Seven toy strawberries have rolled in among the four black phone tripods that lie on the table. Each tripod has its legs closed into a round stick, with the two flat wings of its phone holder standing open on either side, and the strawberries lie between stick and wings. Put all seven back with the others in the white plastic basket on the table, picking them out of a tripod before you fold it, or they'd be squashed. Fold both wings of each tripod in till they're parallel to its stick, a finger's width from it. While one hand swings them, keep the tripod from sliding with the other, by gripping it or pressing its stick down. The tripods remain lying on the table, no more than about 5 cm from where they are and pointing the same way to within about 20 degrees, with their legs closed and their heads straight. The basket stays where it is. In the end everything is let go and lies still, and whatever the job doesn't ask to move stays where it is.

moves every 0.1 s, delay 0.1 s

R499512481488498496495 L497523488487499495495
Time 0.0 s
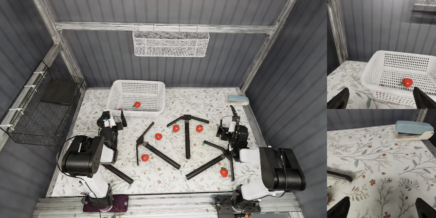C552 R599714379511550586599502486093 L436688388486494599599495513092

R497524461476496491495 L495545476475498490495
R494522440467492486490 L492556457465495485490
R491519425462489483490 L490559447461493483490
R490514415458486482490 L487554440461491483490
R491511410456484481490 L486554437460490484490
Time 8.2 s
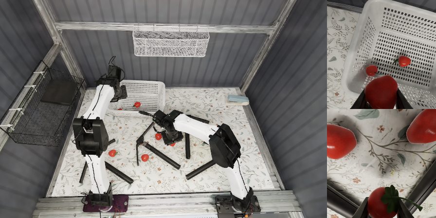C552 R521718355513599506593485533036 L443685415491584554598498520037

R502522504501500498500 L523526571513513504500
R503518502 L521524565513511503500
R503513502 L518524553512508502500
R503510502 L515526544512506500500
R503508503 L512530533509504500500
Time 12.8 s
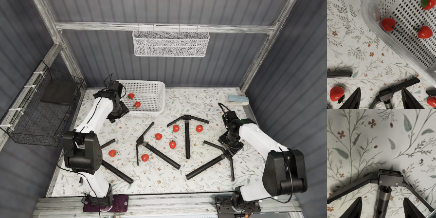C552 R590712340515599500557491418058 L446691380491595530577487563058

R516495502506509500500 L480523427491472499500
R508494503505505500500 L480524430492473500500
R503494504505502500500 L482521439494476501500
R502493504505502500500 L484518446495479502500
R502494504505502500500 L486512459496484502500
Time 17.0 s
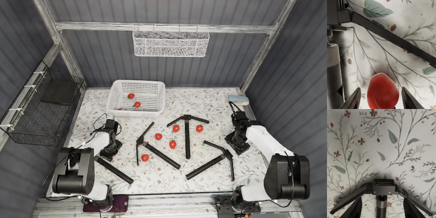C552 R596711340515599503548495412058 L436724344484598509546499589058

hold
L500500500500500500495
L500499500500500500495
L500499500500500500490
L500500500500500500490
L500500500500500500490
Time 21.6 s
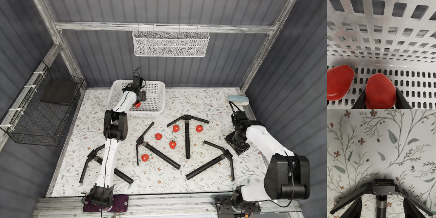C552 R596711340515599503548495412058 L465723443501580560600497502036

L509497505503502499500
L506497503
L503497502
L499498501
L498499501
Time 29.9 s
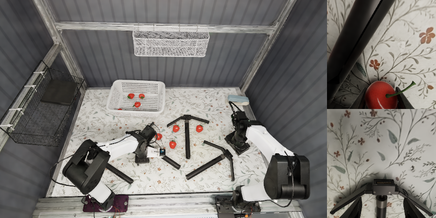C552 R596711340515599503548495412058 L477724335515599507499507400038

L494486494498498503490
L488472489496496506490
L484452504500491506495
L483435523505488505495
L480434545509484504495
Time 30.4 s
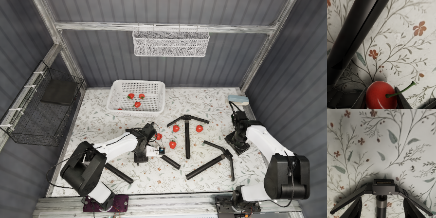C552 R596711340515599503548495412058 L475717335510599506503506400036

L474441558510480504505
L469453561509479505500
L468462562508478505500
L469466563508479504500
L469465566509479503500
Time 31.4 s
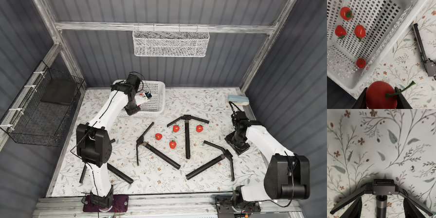C552 R596711340515599503548495412058 L458685391495592538553534422036

L468489579518476498500
L469504578519477497500
L470516577520478496500
L473525569518481496500
L476527563517483496500
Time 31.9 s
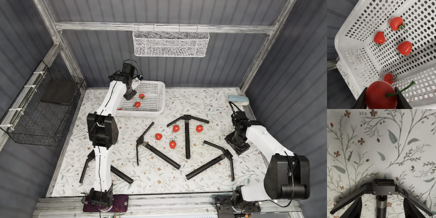C552 R596711340515599503548495412058 L448690420486585551572544447036

L482528550514488497500
L486527542512491498500
L489527531508494499500
L491528525506496500500
L491526520504497500500
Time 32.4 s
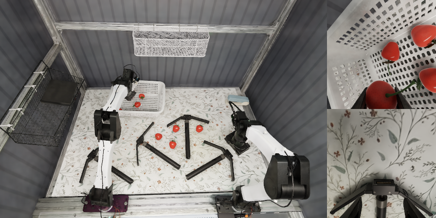C552 R596711340515599503548495412058 L443710434481583553579545458036

L491524517504498501500
L492520515504498501500
L492516514504498500500
L493512512503498501500
L493511510
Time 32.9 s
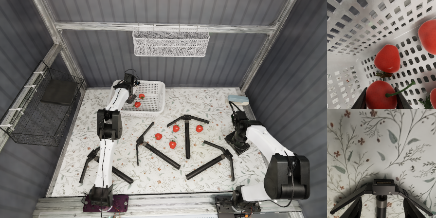C552 R596711340515599503548495412058 L443719436481583552579545458036

L493505509503498501500
L493497509504498500500
L494493510505498500500
L494492510505498500500
L494493510505499500500
L494493510505499500500
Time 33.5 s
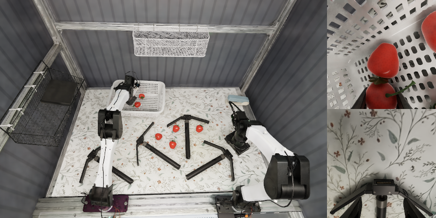C552 R596711340515599503548495412058 L442722437481584551579544458036

L495493508504499500500
L497495506
L499497504
hold
L501503499
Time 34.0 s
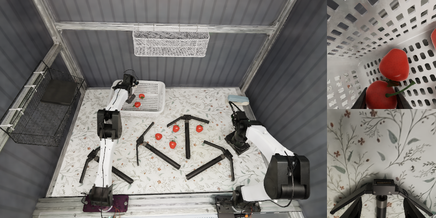C552 R596711340515599503548495412058 L441720439480581555580546461036

L501504498
L501502498
hold
hold
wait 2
L501500499499500501523
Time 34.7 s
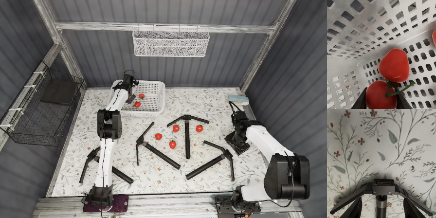C552 R596711340515599503548495412058 L441721439480581554580546461036

L501500499499500500523
L502488494499501500514
L504476489499502499500
L507455482500504499500
L509431476501505498500
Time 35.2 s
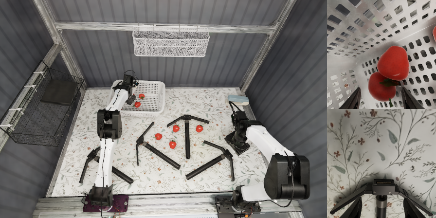C552 R596711340515599503548495412058 L440721437479583552580545460058

L516410471503507496500
L523401467504509495500
L535418453499511494500
L544439442493512494500
L551465433487513493500
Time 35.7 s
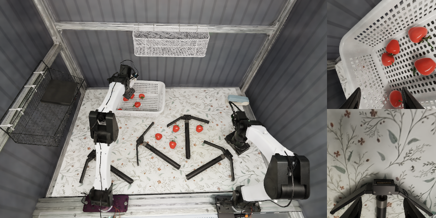C552 R596711340515599503548495412058 L445693427485581556579544457058

L554479429484513492500
L554488427483513491500
L554489428484512491500
L554492430486512489500
L555494432488512488500
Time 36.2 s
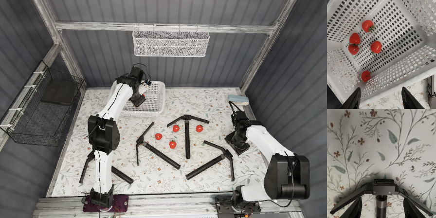C552 R596711340515599503548495412058 L468687400500592540571528435058

L554503436489512487500
L554509441491513486500
L549521448493512486500
L546529455495512486500
L537529463497510487500
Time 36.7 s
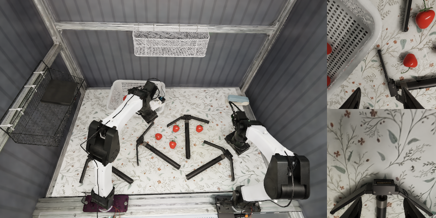C552 R596711340515599503548495412058 L484696378513596524562511422058

L532525470498509488500
L524516476499507490500
L518509479499505492500
L513498487500503493500
L510491492501502494500
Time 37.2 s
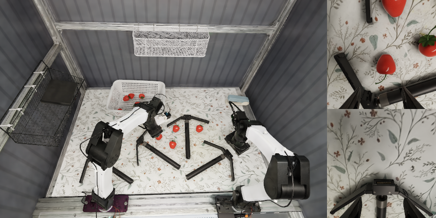C552 R596711340515599503548495412058 L491711366520597514555501416058

L508486496502501494500
L507487495502501495500
L506487494501501495500
L505488493500501495500
L504490494500501496500
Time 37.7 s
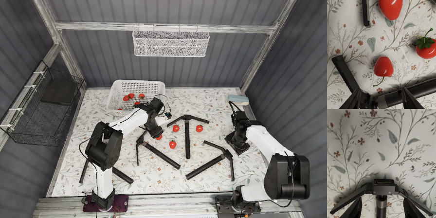C552 R596711340515599503548495412058 L492709366523596516555501416058

L502494495
L501500496
L500502497
L499502499
hold
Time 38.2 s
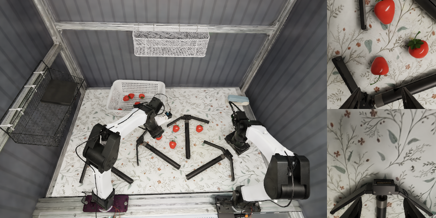C552 R596711340515599503548495412058 L493707365526595516554500416058

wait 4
L503513506501500500500
L508524512503500499500
L509535512503500499500
L508543510
L507540507501500501500
L507533507
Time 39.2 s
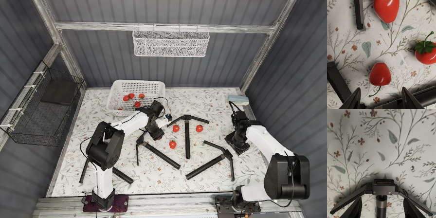C552 R596711340515599503548495412058 L494718366526595516554500416058

L505525506501500500500
L503521504500500501500
L501516504
L501512503
L501509503
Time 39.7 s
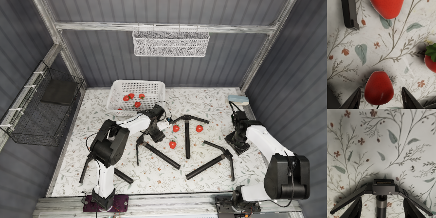C552 R596711340515599503548495412058 L495723366526595516554500416058

L501509503
L501509503
L500509503
L500507502
L500504502
hold
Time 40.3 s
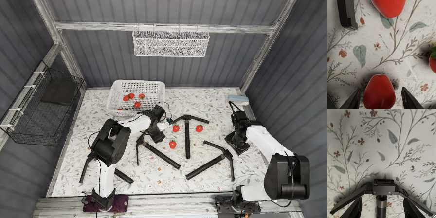C552 R596711340515599503548495412058 L496725367525596515554499416058

hold
hold
hold
hold
L500500500500500500495
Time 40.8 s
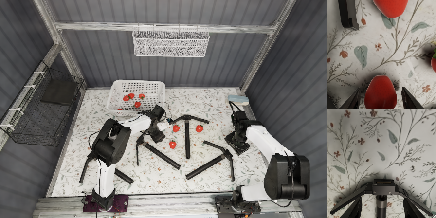C552 R596711340515599503548495412058 L495725367525596516554500416058

L500499500500500500495
L500499500500500500490
L500500500500500500490
L500500500500500500490
L500500500500500500490
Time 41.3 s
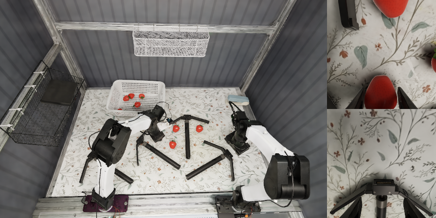C552 R596711340515599503548495412058 L495725367525596516554500416043

L500499500500500500490
L500499500500500500490
L495488494497495502490
L489476488495491504490
L482454492495483504490
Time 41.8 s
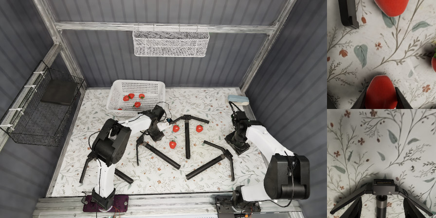C552 R596711340515599503548495412058 L495725366523596515555499417036

L477433500497477503495
L471419518500469501495
L465419529502464501495
L455429535501459501505
L451439534500458501500
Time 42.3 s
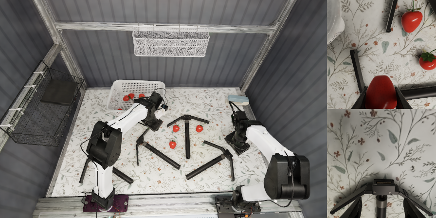C552 R596711340515599503548495412058 L489699375517596523581500441036

L450451537500456499500
L451462542500455498500
L449478548501454496500
L449487552503454494500
L448502554505455493500
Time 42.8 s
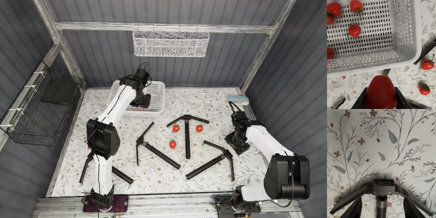C552 R596711340515599503548495412058 L474682398507593536600496493036

L448511557508456492500
L450522556508458491500
L452527558510461491500
L458527552511467492500
L463526546510473494500
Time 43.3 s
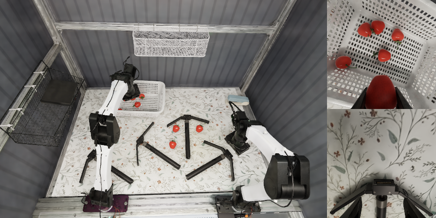C552 R596711340515599503548495412058 L457693419496591542590485541036

L474528535508482496500
L481531529506488498500
L487535520503493500500
L490539514500496501500
L490540508498497502500
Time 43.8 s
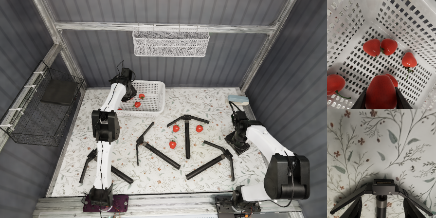C552 R596711340515599503548495412058 L452705428493589544583480553036

L489538506498498502500
L489531504498498502500
L489525505
L489519504
L489516503499498502500
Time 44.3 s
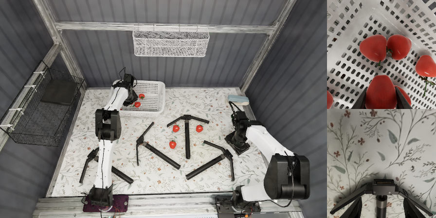C552 R596711340515599503548495412058 L452718430493591541582482554036

L488511502
L489507503
L489502503
L489497504502498502500
L489497504502498502500
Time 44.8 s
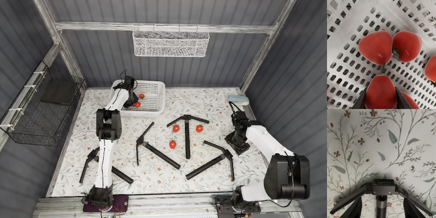C552 R596711340515599503548495412058 L452722429492592539582484554036

L489497504
L490497503
L494497502
L498498502
L501498501
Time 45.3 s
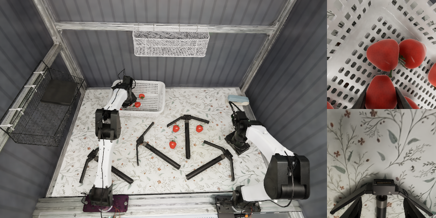C552 R596711340515599503548495412058 L449722430490591540581484556036

L502498500
L502499500
L502499500
L502499500
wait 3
L500499499500500500523
L500499500500500500523
L501487494499503500514
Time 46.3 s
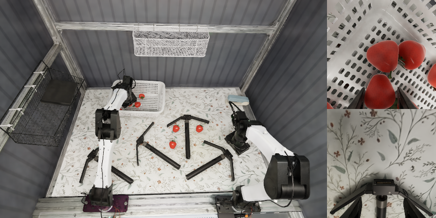C552 R596711340515599503548495412058 L449721430490591540581484556058

L501476489498505501500
L502454483499508502500
L503431480501510502500
L512415474503514503500
L520413468503517504500
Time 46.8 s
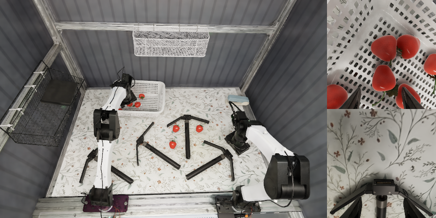C552 R596711340515599503548495412058 L448713426490592539585487552058

L534429458500520505500
L545449448496523506500
L552472441492524507500
L552484439491524507500
L551491441492523507500
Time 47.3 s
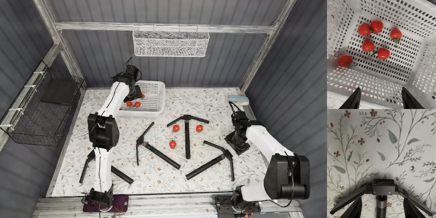C552 R596711340515599503548495412058 L464688411496590543596491528058

L550493442493523507500
L550496444495523506500
L550500446497524505500
L549508447498524505500
L549513450499524504500
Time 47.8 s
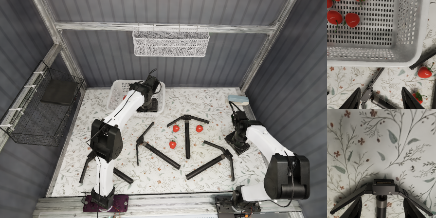C552 R596711340515599503548495412058 L486689387501594535600500497058

L549518454501523503500
L549522455502523502500
L546524457502522502500
L545523458502521501500
L539519464502519501500
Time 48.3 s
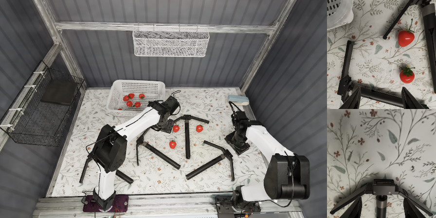C552 R596711340515599503548495412058 L505700365506595530594505465058

L533517468502516500500
L523512476501512501500
L516511480500509501500
L508507488500506501500
L501507493500503502500
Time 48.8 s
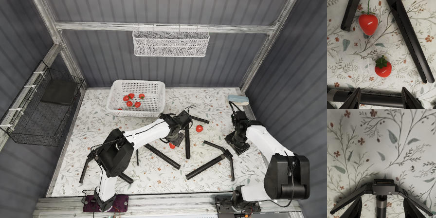C552 R596711340515599503548495412058 L516706353511595529585506448058

L498505496
L497505497
L498504497
L498504496
L498504496
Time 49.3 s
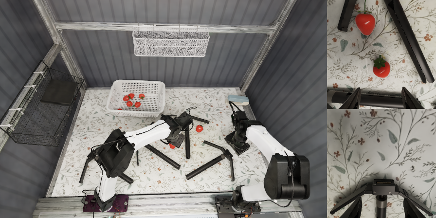C552 R596711340515599503548495412058 L517707353511595529585507447058

L498504497
L499502498
hold
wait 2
L504512505501500498500
L509523510502500496500
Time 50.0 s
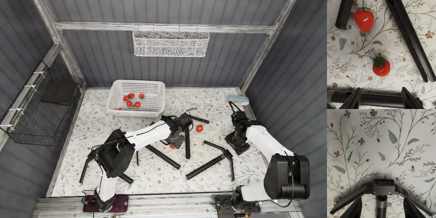C552 R596711340515599503548495412058 L516708352510595529584507447058

L508533511501500497500
L507538511
L505534508500500499500
L504529506
L503521505500500499500
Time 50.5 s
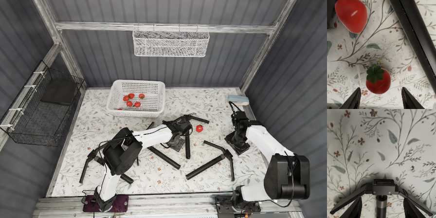C552 R596711340515599503548495412058 L518720353510595529584508446058

L501517504499500499500
L500511504
L499508503
L499506503
L498505503
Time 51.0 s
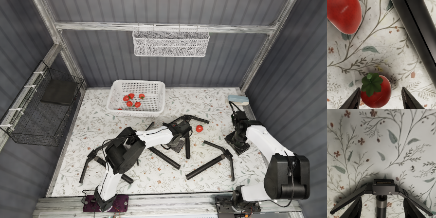C552 R596711340515599503548495412058 L518724353511595529583508445058

L498505502
L498505502
L499505501
L500504500
L501502499
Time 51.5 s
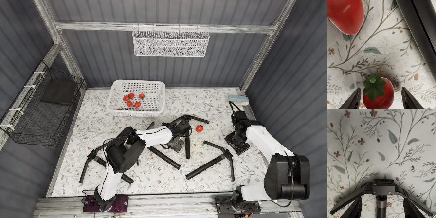C552 R596711340515599503548495412058 L518725354510595529584507446058

hold
hold
hold
hold
L499499501500499500495
L500499500500499501495
